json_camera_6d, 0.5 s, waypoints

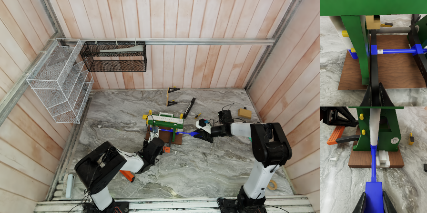R 200 157 961, -85 21 49, 16 -77 61, 24. L -24 183 944, 14 -32 94, 99 13 -10, 10. Camera 887, 0 -63 -78
{"right": {"position": [0.200, 0.157, 0.961], "rotation": [-0.506, -0.598, -0.621, 0.164, -0.774, 0.612], "gripper": 0.024}, "left": {"position": [-0.024, 0.183, 0.944], "rotation": [0.089, -0.940, -0.329, 0.986, 0.129, -0.102], "gripper": 0.010}}

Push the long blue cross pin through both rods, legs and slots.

{"right": {"position": [0.181, 0.154, 0.964], "rotation": [-0.501, -0.608, -0.615, 0.171, -0.767, 0.619], "gripper": 0.000}, "left": {"position": [-0.025, 0.183, 0.944], "rotation": [0.089, -0.940, -0.330, 0.987, 0.128, -0.100], "gripper": 0.000}}
